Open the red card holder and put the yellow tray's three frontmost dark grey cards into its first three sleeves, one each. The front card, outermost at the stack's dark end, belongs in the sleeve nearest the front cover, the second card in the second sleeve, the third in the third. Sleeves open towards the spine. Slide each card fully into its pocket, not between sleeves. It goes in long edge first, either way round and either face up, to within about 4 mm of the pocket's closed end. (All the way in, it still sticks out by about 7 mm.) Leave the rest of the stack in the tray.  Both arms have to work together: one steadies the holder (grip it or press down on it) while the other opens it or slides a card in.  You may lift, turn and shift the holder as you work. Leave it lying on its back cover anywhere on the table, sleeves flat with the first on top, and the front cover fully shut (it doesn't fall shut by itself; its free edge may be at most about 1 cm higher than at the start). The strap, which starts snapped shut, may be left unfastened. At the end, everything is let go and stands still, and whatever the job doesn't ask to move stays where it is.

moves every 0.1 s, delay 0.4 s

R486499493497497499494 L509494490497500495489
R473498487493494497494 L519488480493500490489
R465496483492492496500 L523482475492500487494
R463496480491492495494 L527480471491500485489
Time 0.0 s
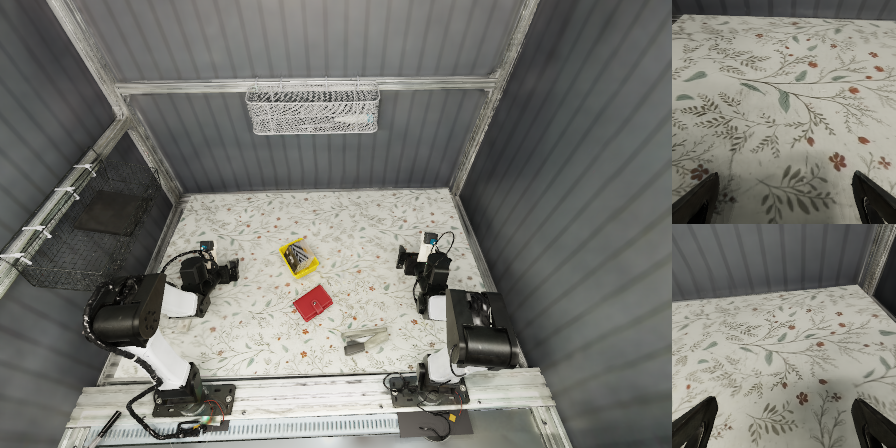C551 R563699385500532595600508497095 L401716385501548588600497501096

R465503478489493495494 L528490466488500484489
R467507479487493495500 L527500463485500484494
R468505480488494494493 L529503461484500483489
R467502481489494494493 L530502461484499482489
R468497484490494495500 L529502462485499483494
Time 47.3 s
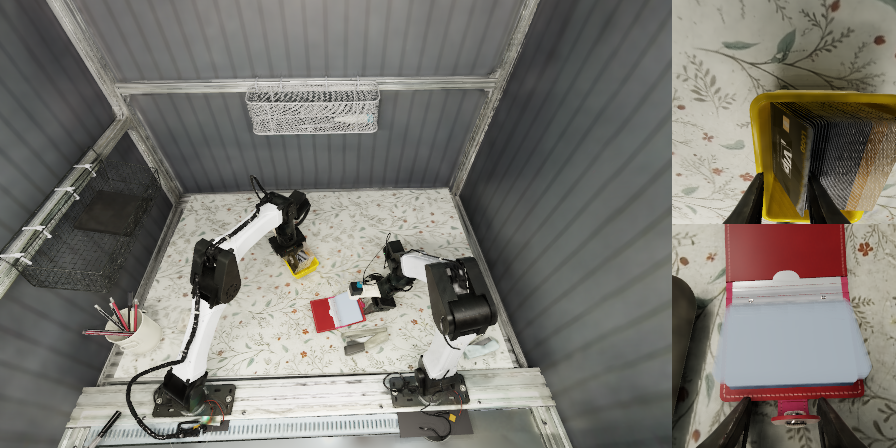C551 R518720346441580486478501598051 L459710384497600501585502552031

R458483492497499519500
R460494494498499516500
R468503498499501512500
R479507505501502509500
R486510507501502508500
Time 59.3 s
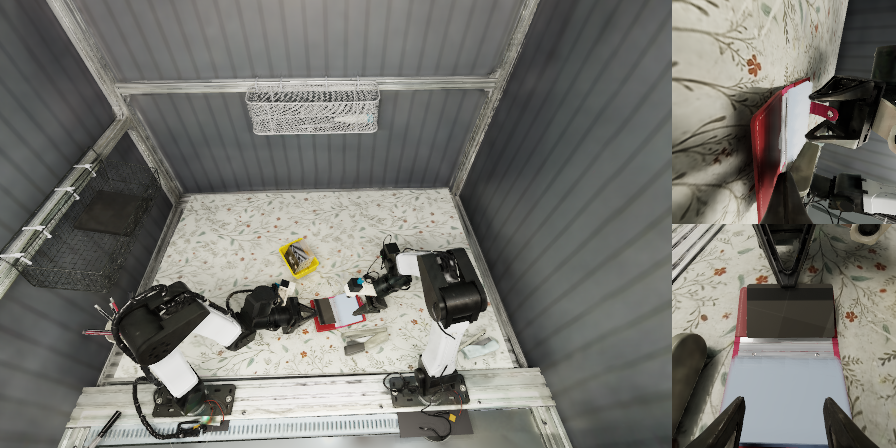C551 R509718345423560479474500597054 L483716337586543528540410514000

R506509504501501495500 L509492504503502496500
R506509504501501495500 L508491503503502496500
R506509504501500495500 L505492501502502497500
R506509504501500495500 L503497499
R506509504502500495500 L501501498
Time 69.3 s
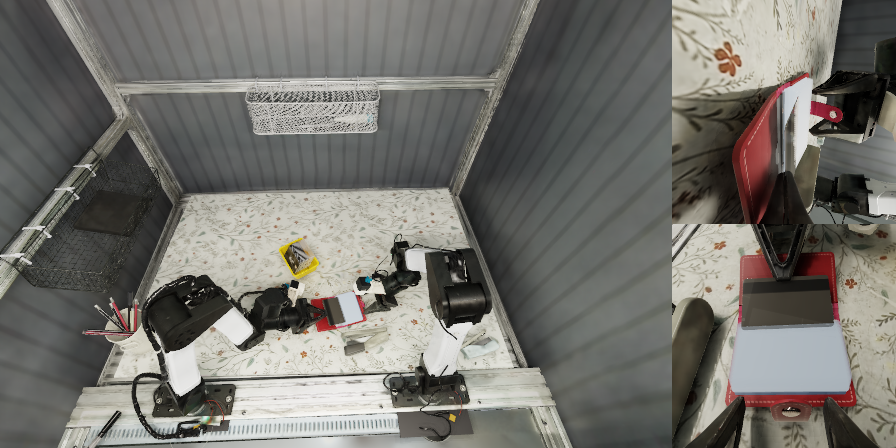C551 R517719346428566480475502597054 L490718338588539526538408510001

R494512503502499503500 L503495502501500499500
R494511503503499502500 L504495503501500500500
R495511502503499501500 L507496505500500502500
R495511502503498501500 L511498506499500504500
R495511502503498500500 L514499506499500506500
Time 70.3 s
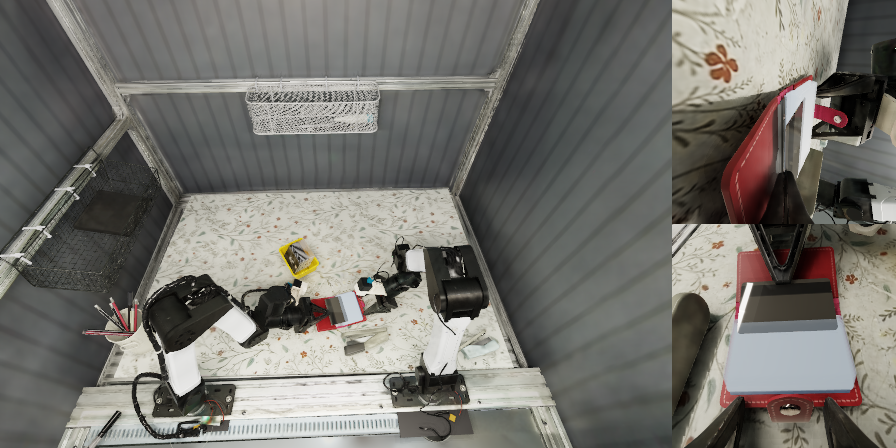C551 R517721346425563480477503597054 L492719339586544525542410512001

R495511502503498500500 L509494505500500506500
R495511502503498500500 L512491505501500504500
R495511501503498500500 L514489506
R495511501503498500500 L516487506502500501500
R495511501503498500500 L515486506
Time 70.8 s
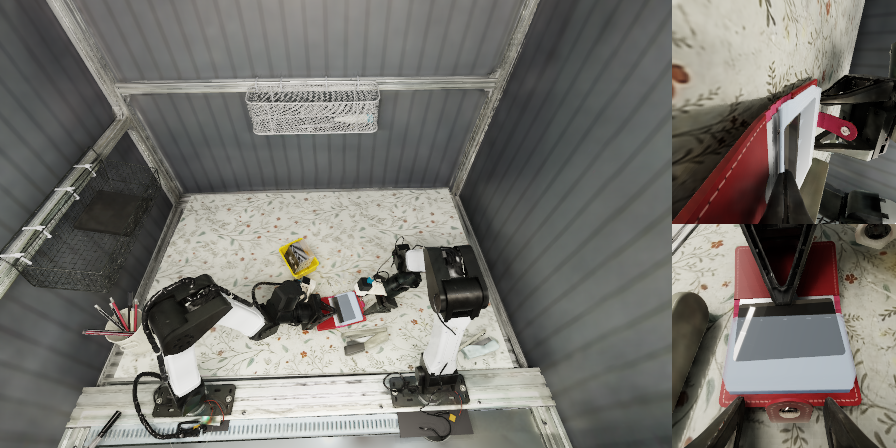C551 R517721346425563480477503597054 L497720340583551523549414515002

R495511501503498500500 L517485507503500500508
R495511501503498500500 L519484507504500499500
R495511501503498500500 L521483508504500498500
R495511501503498500500 L520483508504500497500
R495511501503498500500 L519482508505501496500
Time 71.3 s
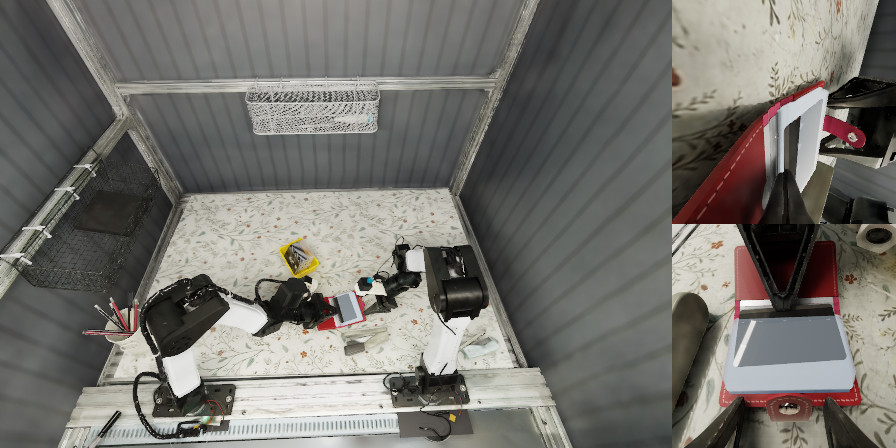C551 R517721346425563481477503597054 L498720340580555522553417517002

R495511501503498500500 L518482508505501496500
R495511501503498500500 L518482507505501495500
R495511501503498500500 L517483507505501495500
R495511501503498500500 L517483507505501495500
R495511501503498500500 L517483507505501495500
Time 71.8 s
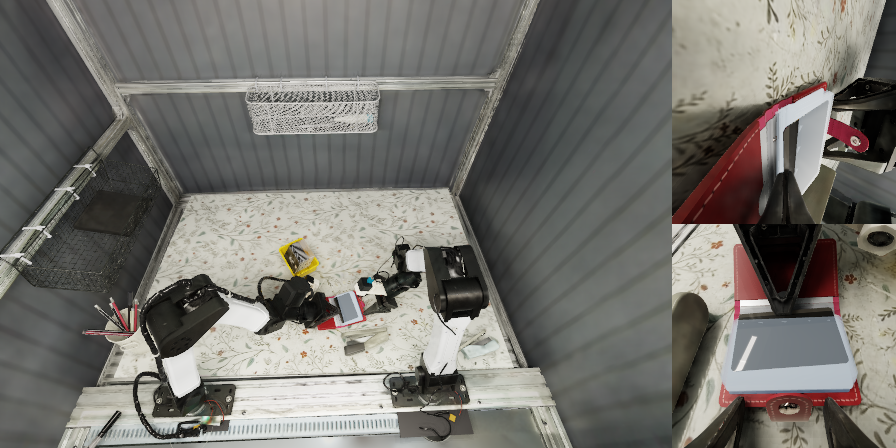C551 R517721346425563481477503597054 L499720341579558522555418518002

R495511501503498500500 L516482507505501495500
R495511501503498500500 L516483507505501495500
R495511501503498500500 L516483507505501495500
R495511501503498500500 L517481509505503495500
R495511501503498500500 L518480512505504495500
R495511501503498500500 L518480512505504495500
R495511501503498500500 L518479514506505494500
R495511501503498500500 L518479515506505494500
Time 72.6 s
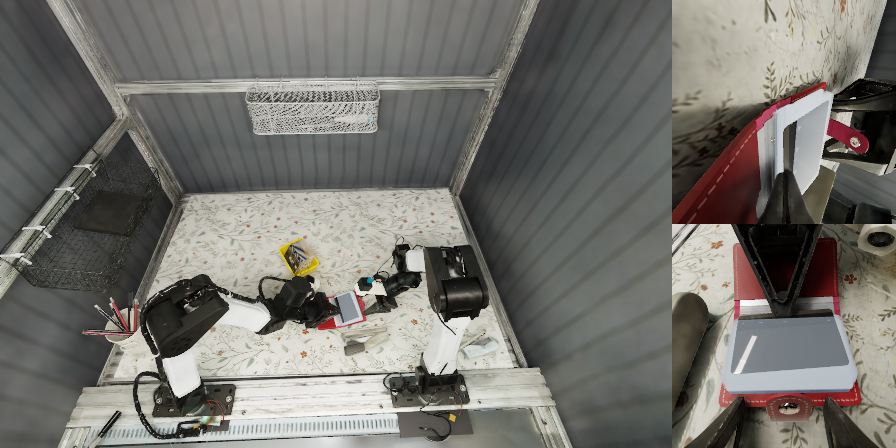C551 R517721346425563481477503597054 L499720341578558522555419518002

R495511501503498500500 L518479515506504493500
R495511501503498500500 L518479514507503493500
R495511501503498500500 L517479514507502493500
R494511501503498500500 L517479514508502493500
R495511501503498500500 L517479514508501493500
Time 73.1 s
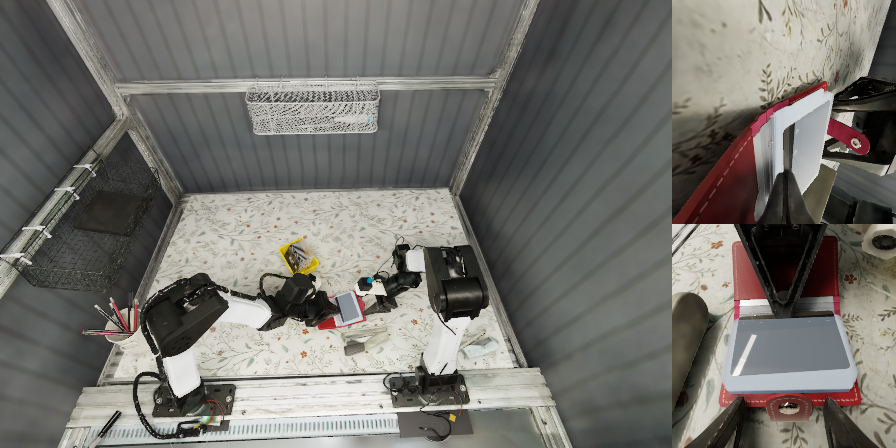C551 R517721346425563481477503597054 L500720341578560518557420517002

R495511501503498500500 L517479514508501493500
R495511501503498500500 L517479514508501493500
R495511501503498500500 L517479514508501493500
R495511501503498500500 L510487508508501493514
R495511501503498500500 L505493503508501493511
R495511501503498500500 L502495500507501493506
R495511501503498500500 L500495499506501495500
R495511501503498500500 L500495500504501496500
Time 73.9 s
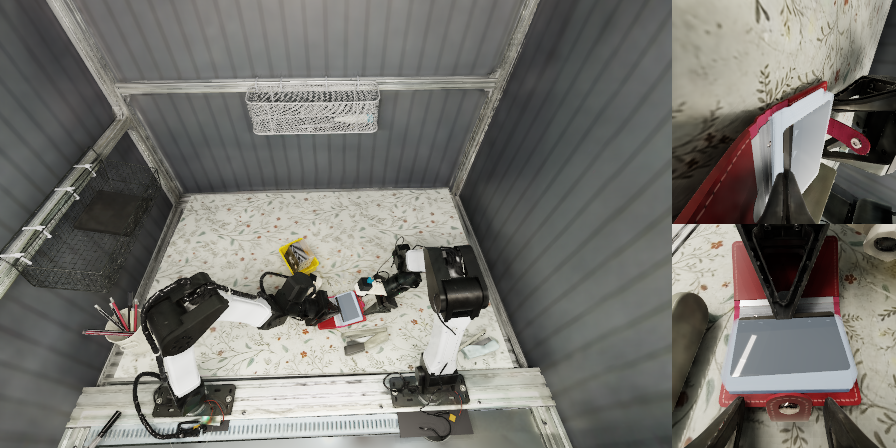C551 R517721346425563481477503597054 L500720341579559518557419517007

R495511501503498499500 L497495499503502497500
R495511501503498499500 L494495498503502498500
R495510501503498500500 L491494498502502498500
R495510501503497500500 L489492496502502499500
R495510501503497500500 L491490498500501504487
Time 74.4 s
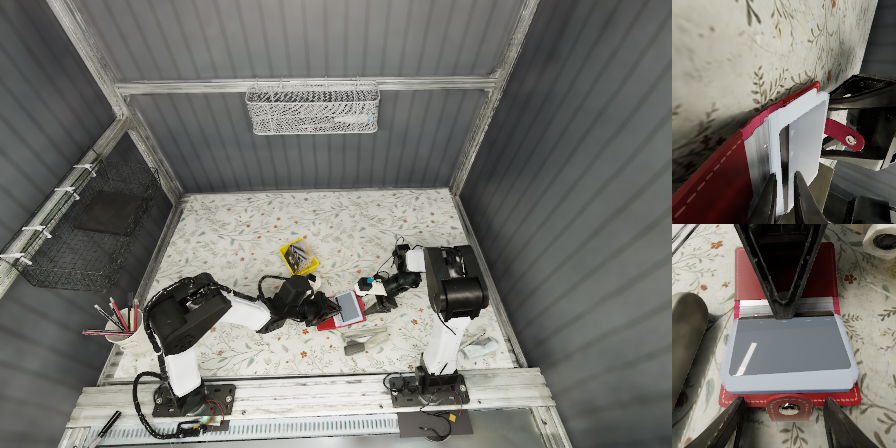C551 R517721346425563481477503597054 L500720341581555520553416514013

R495510502503497500500 L494488501499499508487
R495510502504497499500 L498485505499498511500
R495510502504497499500 L502481510499497512500
R496510502504497499500 L504484509501498509500
R496510502504497499500 L504490505501499506500
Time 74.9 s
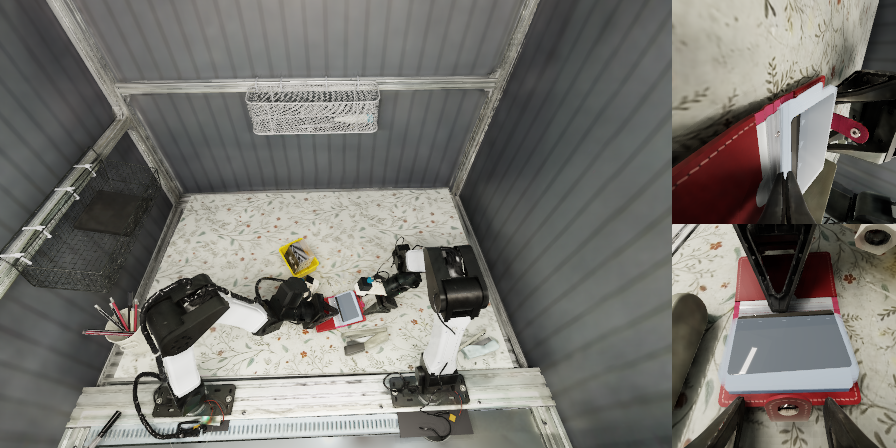C551 R517721346424562481478503597054 L497721339578559519557419516000

R496510502503497499500 L501494502501500504500
R496510502503498499500 L500493502
R496510502503498499500 L502489504503501500500
R496510502503497499500 L503488505503501499500
R496510502504497499500 L504487505504501498500
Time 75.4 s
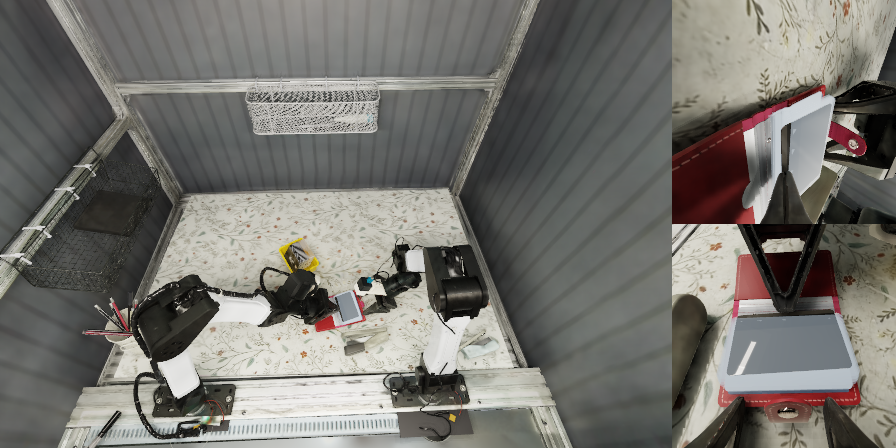C551 R517721346424562481477503597054 L498719341572567519564426520000

R496510502504497499500 L504487506504501498500
R496510502503498498500 L504487505504501498500
R497510502503498498500 L503489504503501498500
R497510502504497498500 L501491503
R497510502503497498500 L501494502
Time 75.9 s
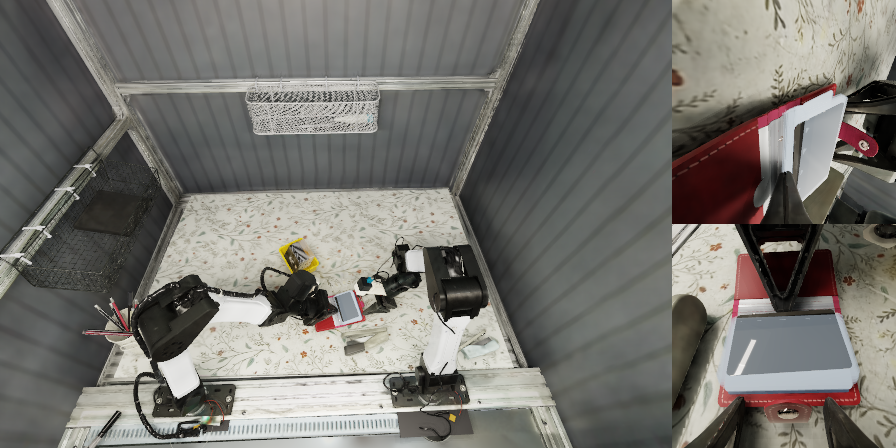C551 R517721346424562481477502597054 L498719341571568519565427520000

R497510502503498498500 L501497500
R497510502503498498500
R497510502503497498500
R497510502503497498500
R497510502504497498500 L499502500
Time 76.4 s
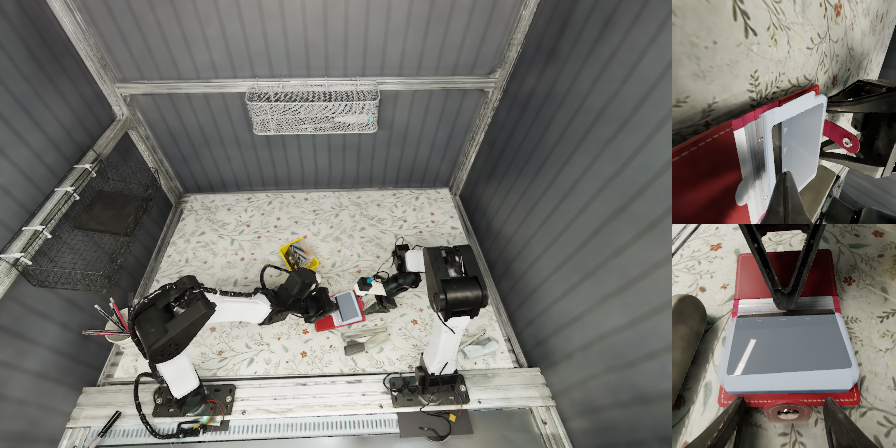C551 R517721346424562481477502597054 L499717342572566520564425517000

R497510502503498498500 L499505500
R497510502503498498500 L499507500
R497510502503497498500 L500510499
R497510502504497498500 L500512499
R497510502503497498500 L499515499
R497510502503498498500 L498518499
R497510502503498498500 L497522498
R497510502503498498500 L496523496
R497510502503497498500 L496523496
R497510502503497498500 L495521496498500502500
R497510502504498498500 L495521496498500502500
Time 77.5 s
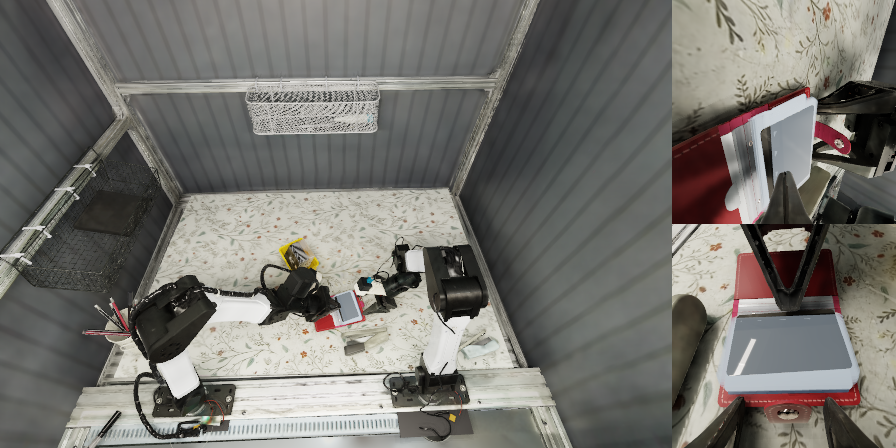C551 R517721346424562481477502597054 L500716343574564521562423516000

R497510502503498498500 L495520495498500503500
R497510501503497498500 L495520495498500503500
R497510502503497498500 L494519495498500503500
R497510501503497498500 L494519496498500503500
R497510502503498498500 L495517496498500503500
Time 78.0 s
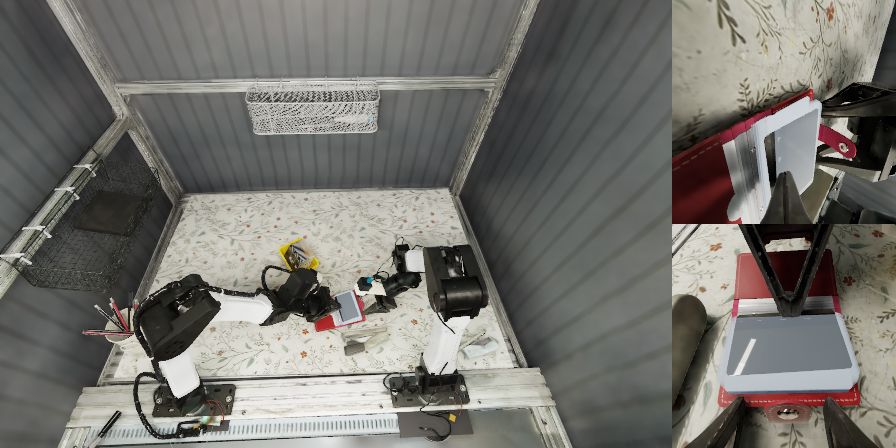C551 R517721346424562481477502597054 L500717343574564521562423516000

R497511502503498498500 L496512496
R497511501504497498500 L496510496498500502500
R497511501504497498500 L495510496497500503500
R497511502504497498500 L495510496497500503500
R497511501503497498500 L495510496497500503500
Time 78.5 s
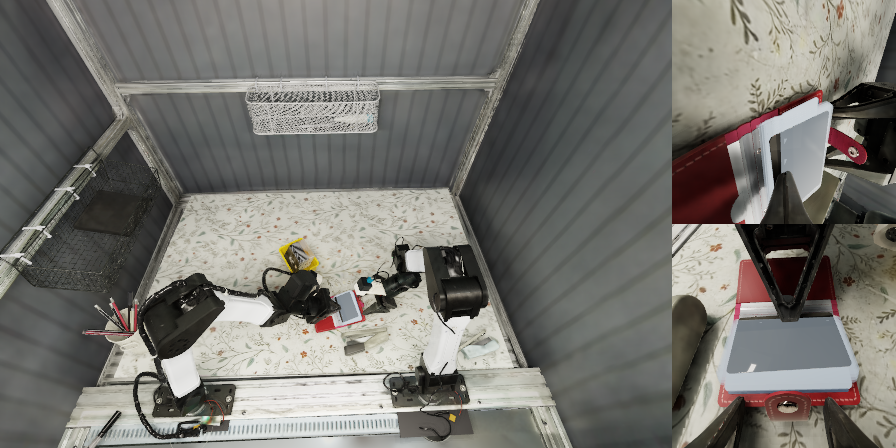C551 R517721346424562481477503597054 L500719343574564521562423515000

R497511501503497498500 L495510496497500503500
R497511502504498498500 L494510495497500503500
R497511502503498498500 L493510495497500504500
R497511502504497498500 L492510495497500504500
R497511501504497498500 L491510495497500504500
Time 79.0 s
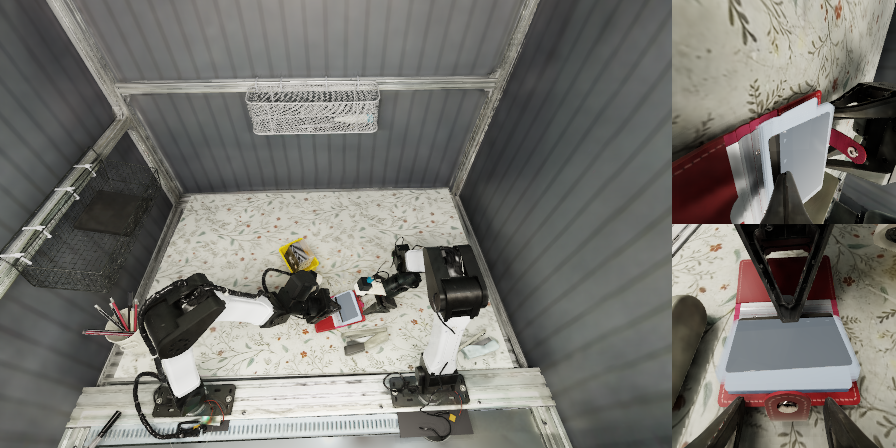C551 R517721346424562481477503597054 L500719343574563522561422515000

R497511501504497498500 L491510495497500504500
R497511502504497498500 L491510495497500504500
R497511501503497498500 L491510495497500504500
R497511501503497498500 L491510495496500504500
R497511501503497498500 L492510495496500504500
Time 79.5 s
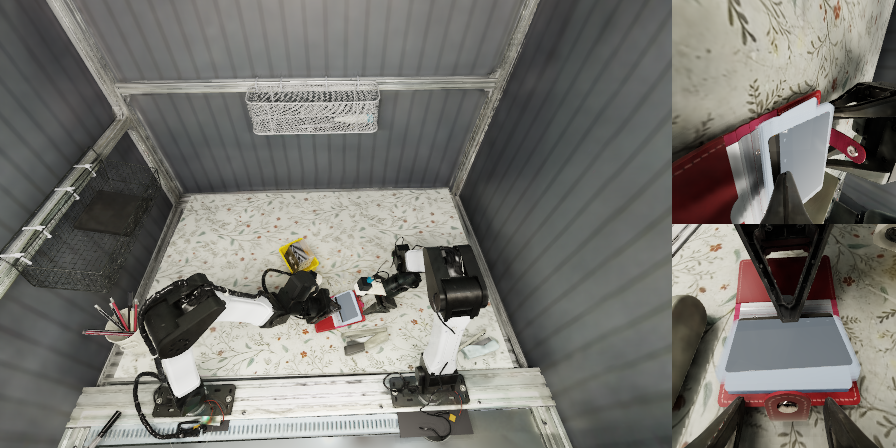C551 R517721346424562481477503597054 L500719343575563522561422514000

R497511502504497498500 L493509495497500504500
R497511502504497498500 L495507496497500504500
R497510501503498498500
R497510501504497498500
R497510502504497498500
